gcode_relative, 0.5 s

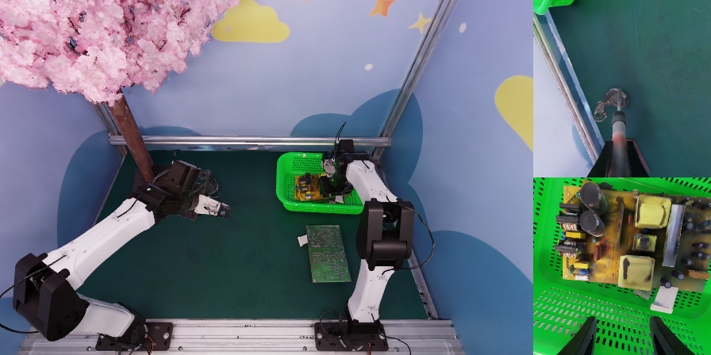R 437 -290 113, 30 9 -95, 21 -98 -3, 51. L 346 135 195, 58 -19 -79, -73 30 -61, 14. Camera -125 -54 879, 63 -1 -77, 0 -100 1

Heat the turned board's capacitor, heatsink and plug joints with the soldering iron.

T1 G91 G1 X4.3 Y1.4 Z-2.9 A-0.4 B0.4 C-1.0 S54.0
T2 G91 G1 X20.9 Y42.6 Z-11.3 A-0.6 B-0.3 C8.1 S0.0
